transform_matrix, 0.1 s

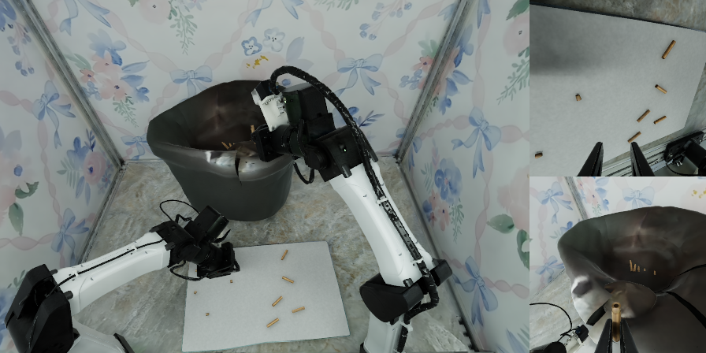R 386 -36 443, 65 60 -46, 62 -77 -14, 6. L 225 50 111, 10 -41 -91, 10 -90 42, 25. Camera -115 -73 876, 66 3 -75, 0 -100 -4
right matrix: 0.445 0.615 0.651 0.386 0.190 -0.775 0.603 -0.036 0.875 -0.144 -0.461 0.443; gripper: 0.006
left matrix: 0.990 0.103 0.095 0.225 0.133 -0.902 -0.412 0.050 0.044 0.420 -0.906 0.111; gripper: 0.025

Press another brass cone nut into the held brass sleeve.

right matrix: 0.400 0.568 0.719 0.432 0.216 -0.821 0.529 -0.021 0.890 -0.056 -0.452 0.421; gripper: 0.000
left matrix: 0.978 0.197 0.062 0.225 0.206 -0.946 -0.249 0.061 0.010 0.256 -0.966 0.086
